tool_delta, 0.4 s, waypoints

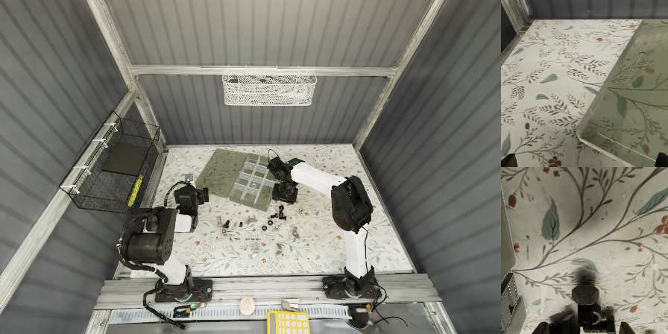R 148 819 467, 0 100 -1, 96 0 -28, 47. L -265 797 523, -20 42 89, 98 9 18, 94. Camera 877, 0 77 64, 100 0 0

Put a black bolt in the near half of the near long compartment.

R496501544500499500501 L500500500500500500500
